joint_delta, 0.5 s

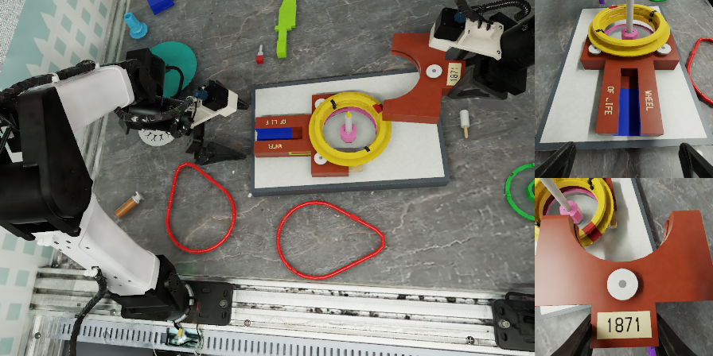R joints 8 106 79 -52 -34 -69, 362 -158 116, 8 57 -82, 98 -17 -2, 50. L joints 6 106 59 -50 56 101, 301 203 72, 4 -82 -57, -100 -2 -3, 90. Camera -1 3 712, 31 21 -93, 7 -98 -20

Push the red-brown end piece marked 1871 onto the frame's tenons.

R508471370572443416460 L498501505487492506501
